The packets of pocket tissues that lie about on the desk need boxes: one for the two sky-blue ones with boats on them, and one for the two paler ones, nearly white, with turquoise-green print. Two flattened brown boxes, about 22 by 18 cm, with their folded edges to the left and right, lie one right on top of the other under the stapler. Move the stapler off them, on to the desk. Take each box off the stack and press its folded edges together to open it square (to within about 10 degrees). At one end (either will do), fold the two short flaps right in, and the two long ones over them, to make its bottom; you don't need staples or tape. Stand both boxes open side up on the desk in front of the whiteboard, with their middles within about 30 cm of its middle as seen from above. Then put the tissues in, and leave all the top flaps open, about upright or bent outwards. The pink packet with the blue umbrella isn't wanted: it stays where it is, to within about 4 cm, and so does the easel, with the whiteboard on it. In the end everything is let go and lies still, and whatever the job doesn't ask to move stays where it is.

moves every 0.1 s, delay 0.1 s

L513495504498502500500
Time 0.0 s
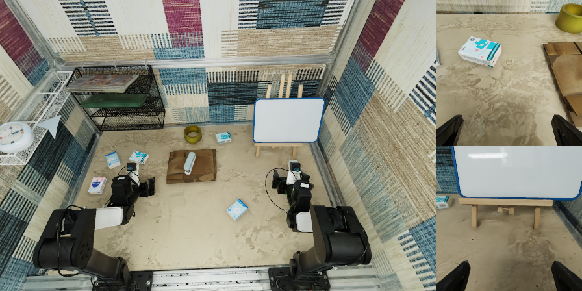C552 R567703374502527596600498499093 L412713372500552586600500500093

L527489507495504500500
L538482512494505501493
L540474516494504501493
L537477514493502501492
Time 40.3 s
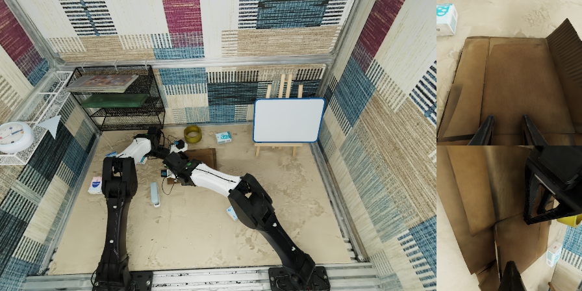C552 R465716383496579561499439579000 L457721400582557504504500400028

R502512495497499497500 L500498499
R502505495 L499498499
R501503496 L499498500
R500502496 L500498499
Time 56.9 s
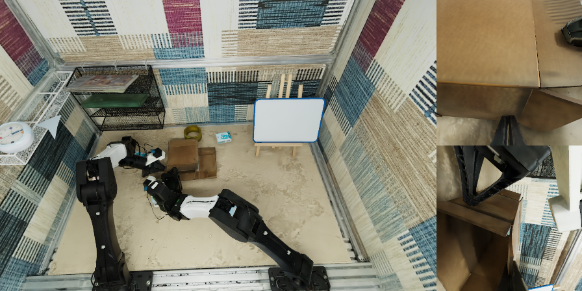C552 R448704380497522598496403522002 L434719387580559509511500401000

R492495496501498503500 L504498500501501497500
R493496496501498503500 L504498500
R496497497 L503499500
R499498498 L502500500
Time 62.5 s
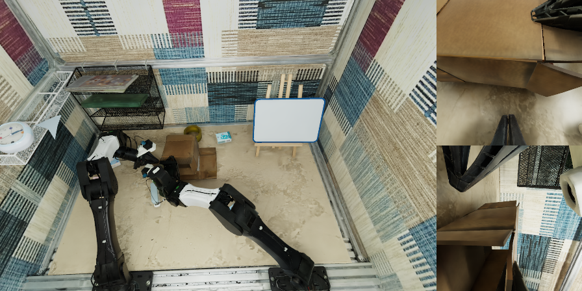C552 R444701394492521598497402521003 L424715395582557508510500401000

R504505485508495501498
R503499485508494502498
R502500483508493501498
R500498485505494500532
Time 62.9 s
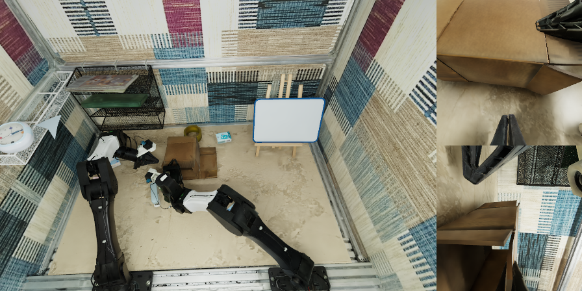C552 R446705392490514599498401514003 L424715395581557508510500401000

R498498488503495499532
R496497490501496499521
R494493491501496500500
R494494491500496500500
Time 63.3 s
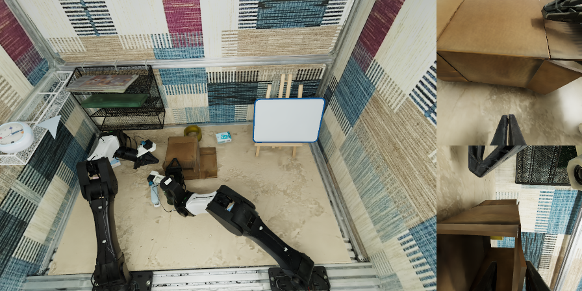C552 R448705390489509599498400509033 L424715395581557508510500401000

R495495491500496500500
R495495492500496500500
R497491495
R497488504501502502500
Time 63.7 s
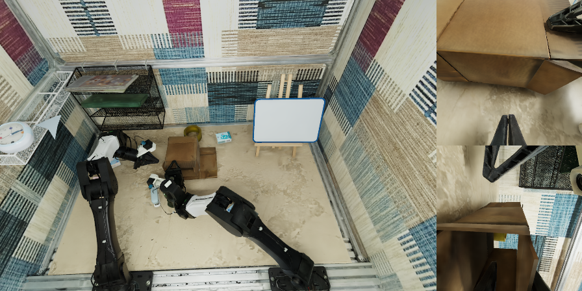C552 R447707388486511598495401510033 L424715395581557508510500401000

R498488512502507503500
R497492518502510502493
R499501520501513500493
R503521515498511496500
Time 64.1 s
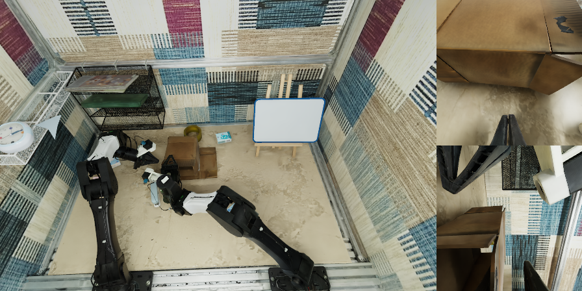C552 R444696390488504599504400505029 L424715395581557508510500401000

R507537510496508492500
R509540506495505491473
R508533506496504492473
R507527505496504494491
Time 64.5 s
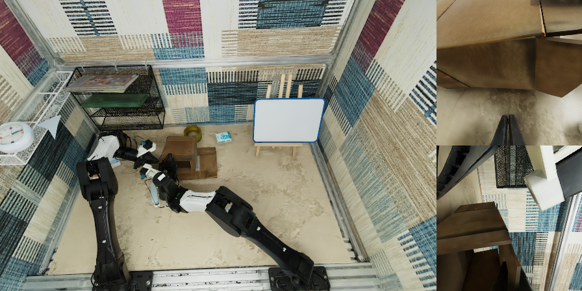C552 R443696392493504600504400504006 L424715395581557508510500401000

R507525505497504494500
R507514505497504495500
R507504505497504495500
R507504505497504495499
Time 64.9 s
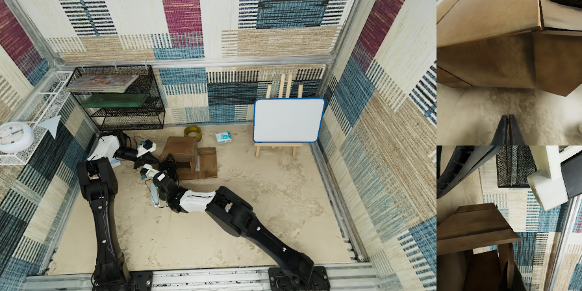C552 R443697392493505600502400505002 L424715395581557508510500401000

R507503505497504496499
R507500506498504498499
R507500506499504499499
R507499505499504499499
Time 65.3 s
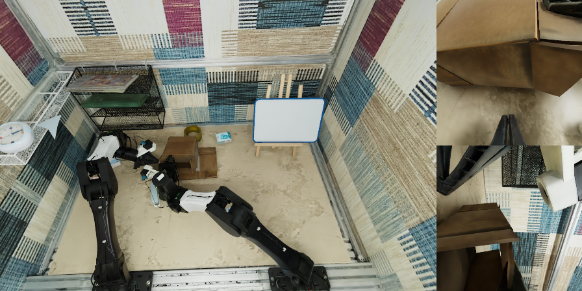C552 R443698392493507600499400507002 L424715395581557508510500401000

R506499506499504499499
R506499505499503499499
R504498504
R503499502
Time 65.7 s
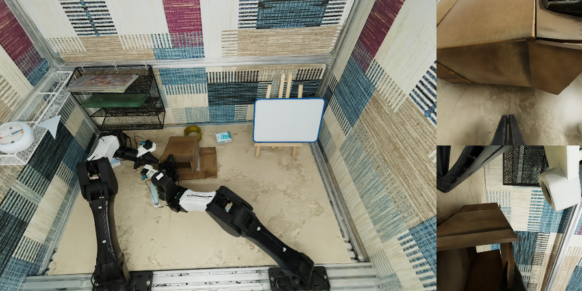C552 R444698392495508600498400508002 L424715395581557508510500401000

R501499501
R501499501
R501499501
R501499501
R501499501
R501499501
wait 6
R499502495501499501499
R500506491501497501499
R500510488501496501499
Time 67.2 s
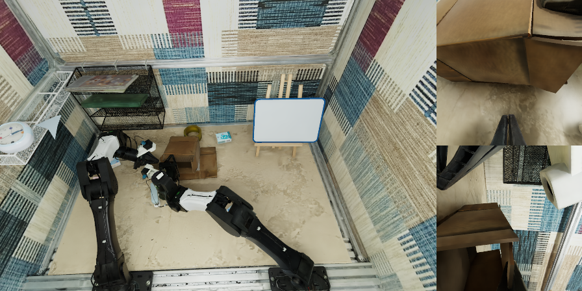C552 R445698393495508600498400508002 L424715395581557508510500401000

R500513486501495500499
R498513486501494500499
R496514486501494499499
R494513485501494499499
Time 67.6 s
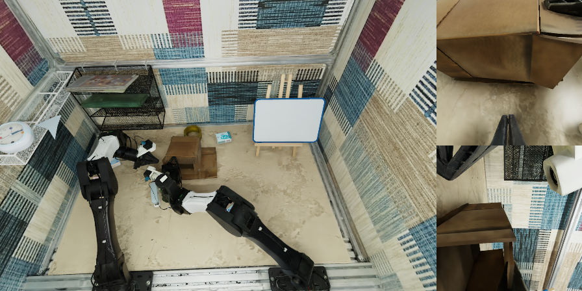C552 R447700391494507600500400507002 L424715395581557508510500401000

R493512485501493499499
R493512484501493499499
R492511484500493499499
R492509485501493499499
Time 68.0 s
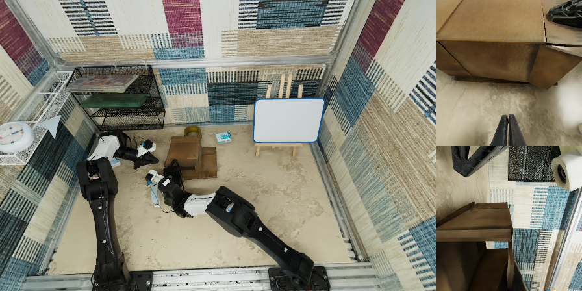C552 R448702389492506600499400506002 L424715395581557508510500401000

R491506488501494500499
R491504489501495500499
R491503490500495500540
R491504490500495499540
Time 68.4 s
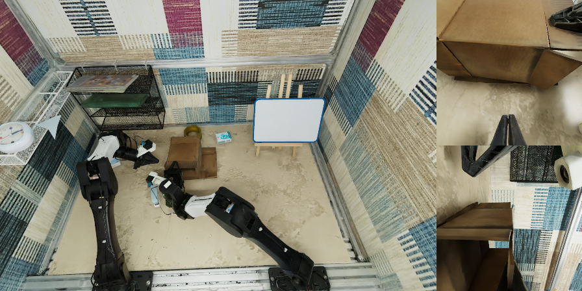C552 R448703388491506599499400506009 L424715395581557508510500401000

R491504490500495499539
R491505490500495499515
R492506491500496499508
R495504495
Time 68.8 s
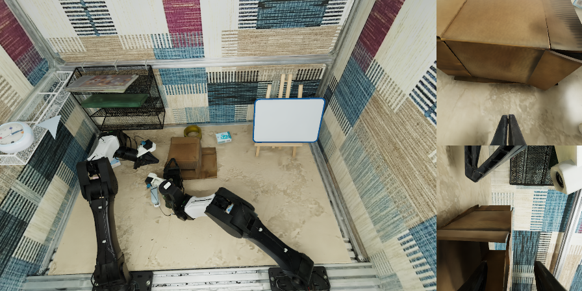C552 R446703386488506599499400506054 L424715395581557508510500401000

R499503499
R501503501
R502503501
R502503502
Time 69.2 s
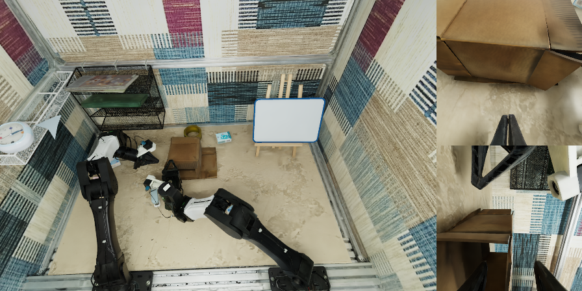C552 R445704385486506599498400505055 L424715395581557508510500401000

R502503502
R502503501
R502503501
R502503501
R501502501
R501502502
R501502501
R501502501
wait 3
R505501507500506500500
R511501514501511500500
R512501520501513500495
R512506523500513499495
R510513524499511497494
R507516523498508495494
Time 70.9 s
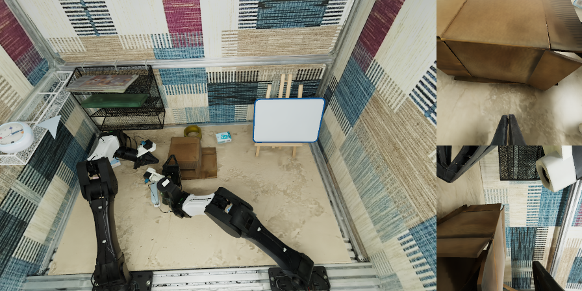C552 R447699390496502600504400502050 L424715395582557508510500401000

R503517515498505495494
R501516507497502495494
R500515502497501495494
R499514501498501496494
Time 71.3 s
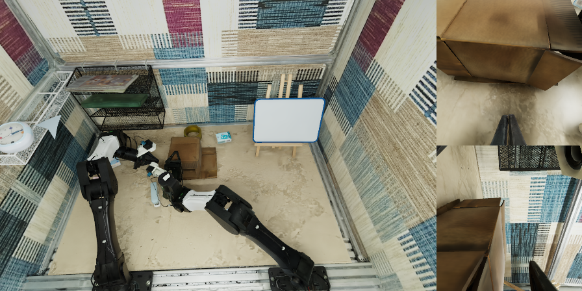C552 R450700396501502600502400502041 L424715395582557508510500401000

R498513500498501497494
R498512500498501497494
R499511499498501497494
R499508499499500498494
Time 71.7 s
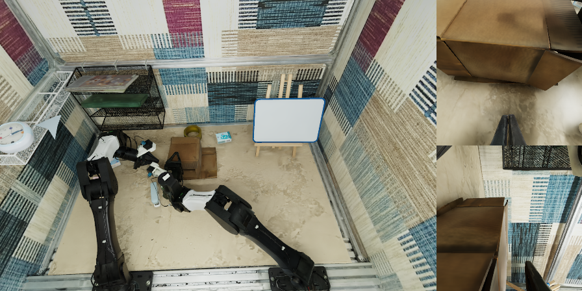C552 R450702396502503600500400503033 L424715395582557508510500401000

R499504499500500499494
R499501499500500500494
R499498499500500501494
R499497499501500501495
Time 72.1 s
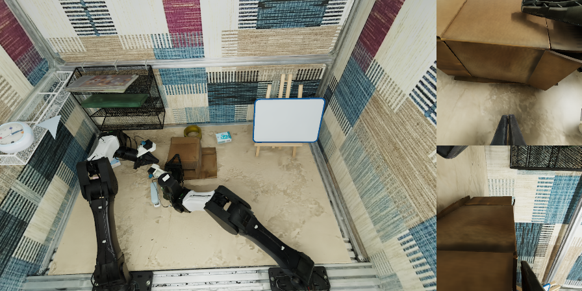C552 R450704396503504600498400504024 L424715395582557508510500401000

R499497499
R499497499
R499498499
R499498499
R499498499500500501495
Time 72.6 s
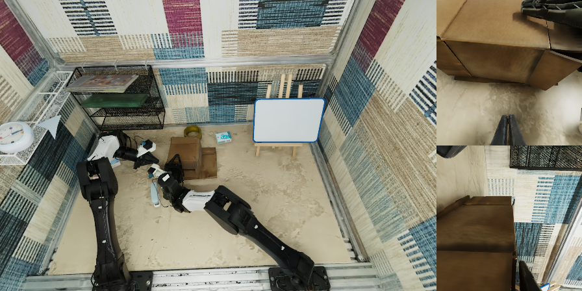C552 R450704396503504600498400504021 L424715395582557508510500401000

R499498499500500501495
R499499500500500500494
R499499500500500500494
R500500500500500500495
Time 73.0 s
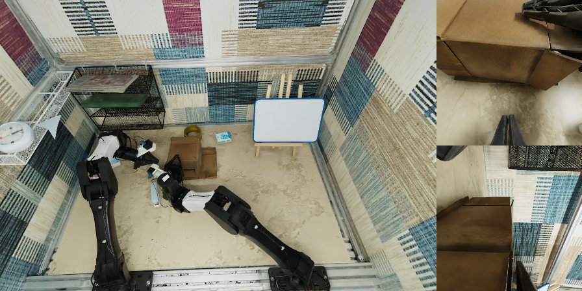C552 R449704396503504600499400504013 L424715395582557508510500401000

R501501500500500500495
R500501500500500500495
R500501500500500500495
hold
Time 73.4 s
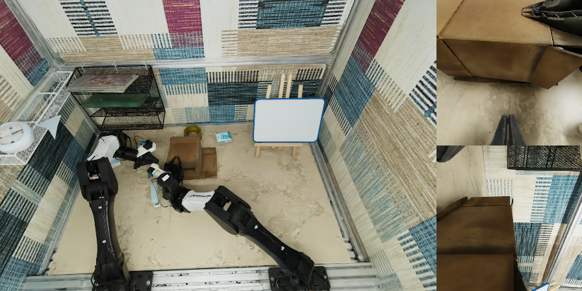C552 R449703396503504600499400504003 L424715395582557508510500401000

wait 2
R501497500500500500507
R501493500
R501481496
R501469492
R501470492
R501469494
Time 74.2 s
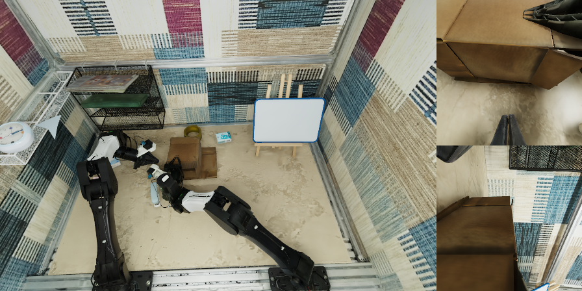C552 R449704395503504600498400505003 L424715395582557508510500401000

R502471497
R504475499
R504476500
R504476500
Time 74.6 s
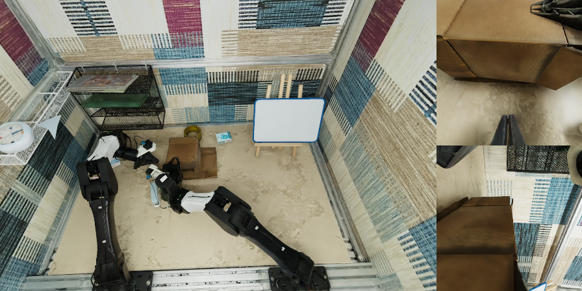C552 R448702394502505600497400505003 L424715395582557508510500401000

R503477500
R503482500
R502492500
R501502500
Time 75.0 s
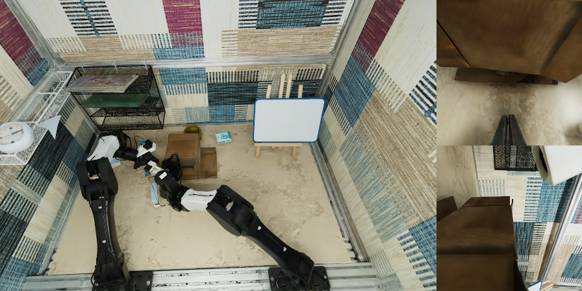C552 R449695394503503600500400503003 L424715395582557508510500401000

R500507500
R500507501
R500506501
R500506501
R500506500
R500506500
R500505501
R500505501
R500505501
R500505501
R500505501
R500505500
R500505500
R500505500
R503490498499493499500
R505475495499486498500
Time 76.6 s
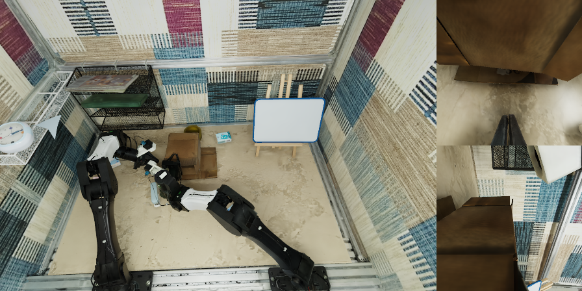C552 R449695393503504600499400504003 L424715395582557508510500401000

R505468494499486500500
R510449488502484505500
R517442483504483509500
R525450475503481508500
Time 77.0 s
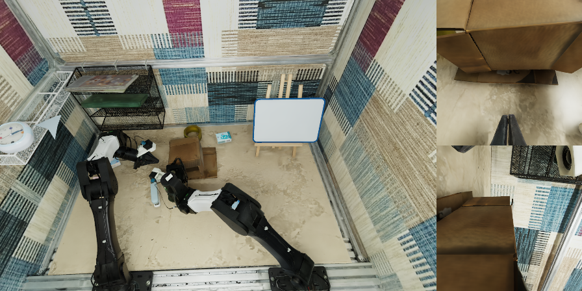C552 R453698389490511599490401510003 L424715395582557508510500401000

R525456473503481509500
R519458476504482509500 L508489492500500497500
R515459479505483510500 L515479485501501494500
R512459481505484510500 L522468478501501491500
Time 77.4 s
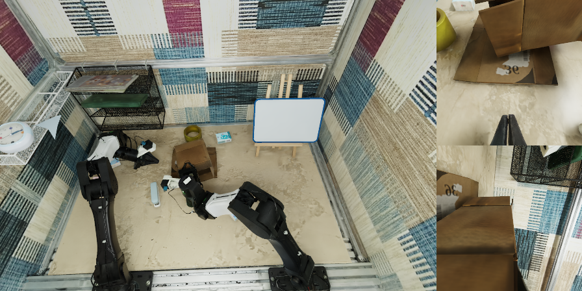C552 R463695381475515596488401512003 L424716394582556507510498401000

R507462486505488509500 L519462486505501493500
R508462486505489508500 L522453487507501492500
R510462484505488508500 L524452485507501491500
R516464480504487507500 L526454479505500490500
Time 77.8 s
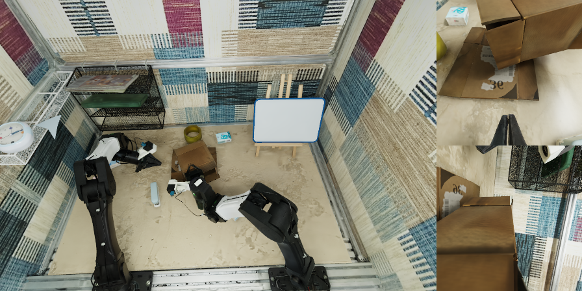C552 R467693376464515592488401512003 L430709388586550506509496401000

R519463479505485507500 L528454477505500489500
R519461478505484508500 L530454477505500489500
R515464479505485507500 L526459481505500490500
R516465476505484507500 L527462480505501490500
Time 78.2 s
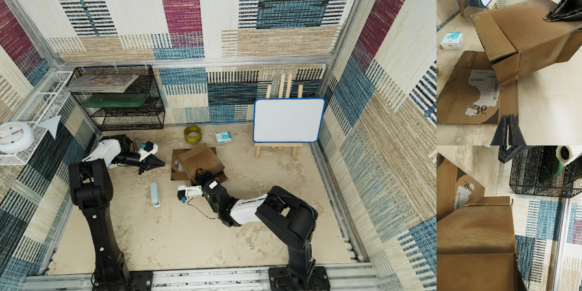C552 R476691370453517587487402512003 L438699381591541506509497400000

R518466473504482506500 L528465478504500490500
R514469478504485506500 L521472482503500492500
R515469477504484506500 L523472482504500492500
R517473473504482504500 L524471482505500491500
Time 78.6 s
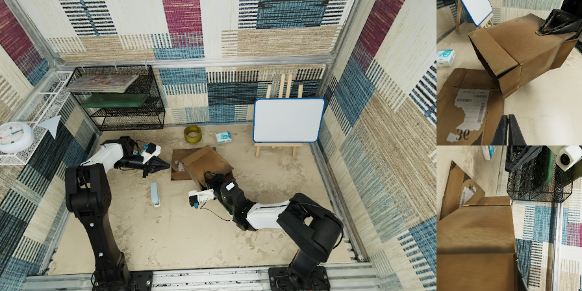C552 R483686364442516580489401511003 L445693374594534506508497400000

R524479466502480502500 L529474474504500490500
R527477465502479502500 L532472474505500489500
R524478463502477502500 L532474475506500489500
R523482461501476501500 L531477478506500489500
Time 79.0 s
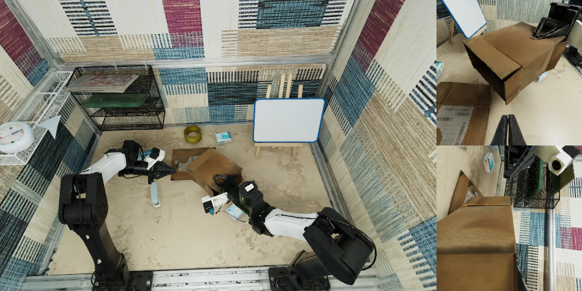C552 R492682357431514571489401510003 L454689364596526505507494400000

R512489468501481500500 L521481489506500491500
R510492469500481499500 L520483492507500492500
R510495471500482499500 L518484493507499492500
R514495471500483499500 L520486487507500493500
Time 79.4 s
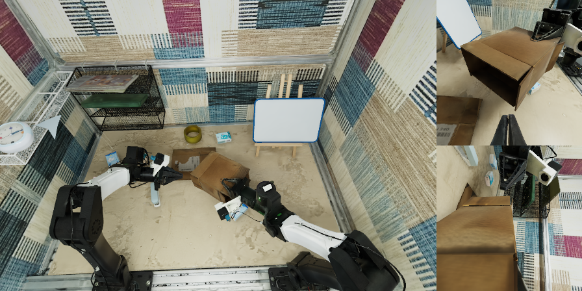C552 R499679349421514560489401508003 L461687358598518505507493400000

R509493477501487500500 L515482493508500494500
R505494477501487500500 L512479498510499494500
R505496479500488500500 L510481497510499495500
R508496481500490500500 L511484493509499496500
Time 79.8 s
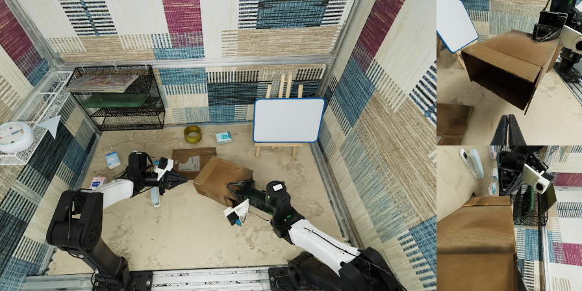C552 R503678345415515551488401508003 L466688354599513505506492401000

R507494483501491500500 L510484494509499496500
R505494483501491500500 L509484495509499497500
R504495484501492500500 L508485496509498497500
R505495485501492500500 L508486497508498497500
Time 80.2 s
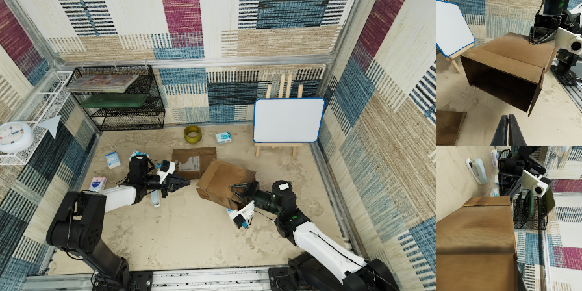C552 R506677342413515546487401508003 L469687352599510503504492400000

R505495485502492500500 L507487496508497497500
R503495487502494501500 L505488499508497498500
R501495489502495501500 L503489502508496499500
R499496490502496501500 L501489504508496499500
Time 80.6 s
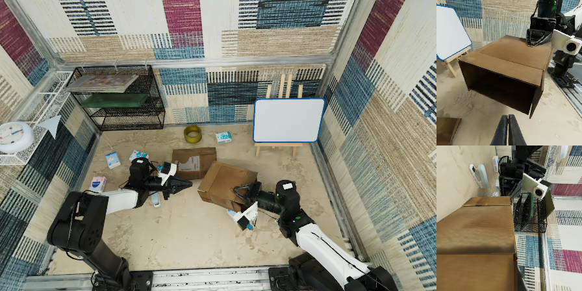C552 R507677340411516543486401508003 L470686350600507502502493400000

R500495492502497501500 L501491503507496500500
R500495493502497501500 L501492503507496500500
R500494494502497501500 L501492502506496500500
R500495495 L501492502506497500500
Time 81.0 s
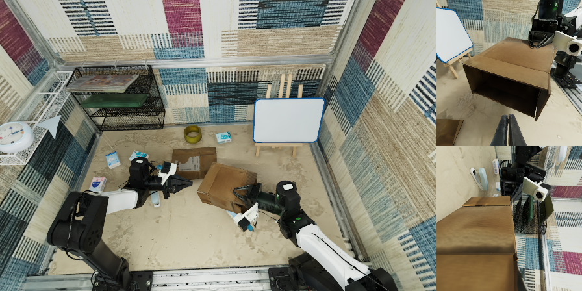C552 R507677339410515541487401508003 L471686350600507503504495400000

R500498497 L500493501505498500500
L500496501
hold
hold
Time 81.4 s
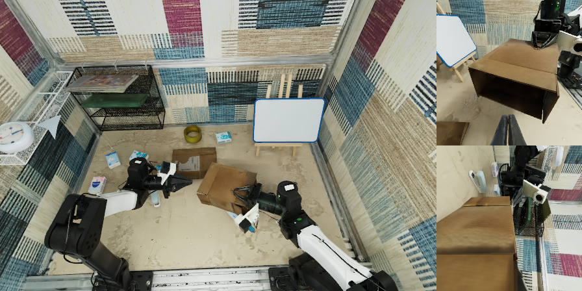C552 R507676338409514540487401506003 L471683351600507506506499400000

hold
hold
L499505491
L499509483499500500500
L498511477
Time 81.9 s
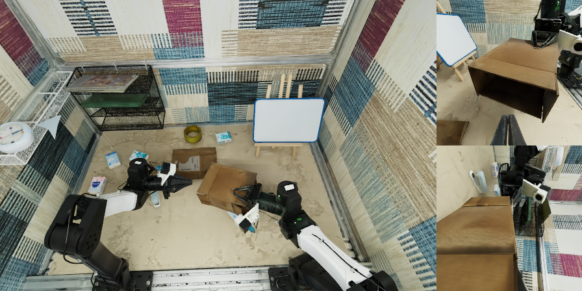C552 R507676338409514540487401506003 L470685349600507506506498400000

L498509477501499500500
L502509475
L507511472
L513505469
